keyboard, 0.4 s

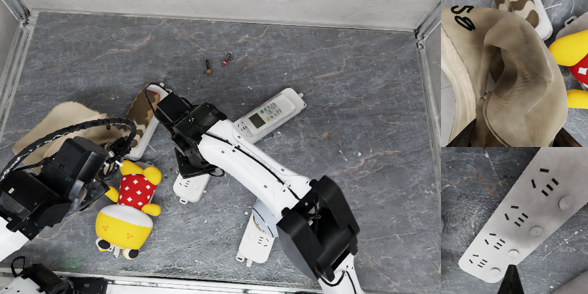R -42 771 235, -3 100 3, 97 3 25, 0. L -283 690 205, -20 84 51, 54 53 -65, 70. Camera 841, 0 94 34, 100 0 0

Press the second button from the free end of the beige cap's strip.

R> d2 f12 s2 k1 l1 L> x5
